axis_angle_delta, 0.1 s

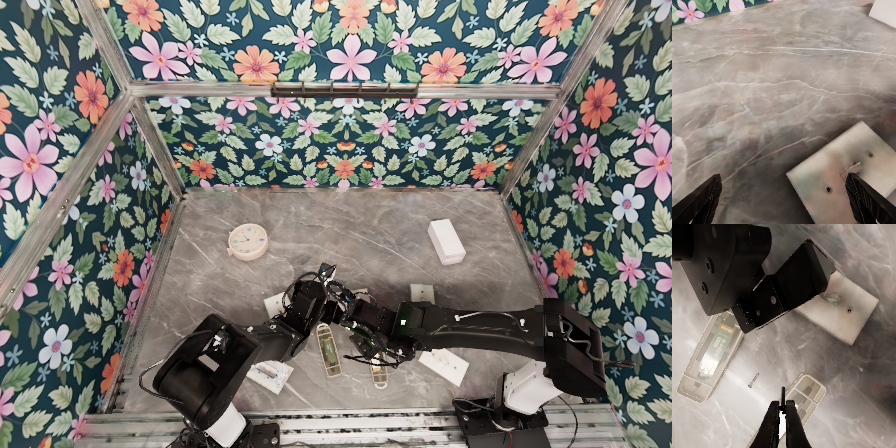R 194 -6 94, 38 19 -90, 58 -81 8, 5. L 325 71 71, 73 -39 -55, -49 -87 -4, 91. Camera -108 106 923, 61 -8 -79, -11 -99 2

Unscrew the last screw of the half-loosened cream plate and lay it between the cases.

right position: -0.3 2.0 -1.1; rotation: 0.57 -0.62 -0.54 12.8; gripper: 0.0
left position: -0.5 -0.8 0.3; rotation: 0.47 0.40 -0.79 11.3; gripper: 9.2
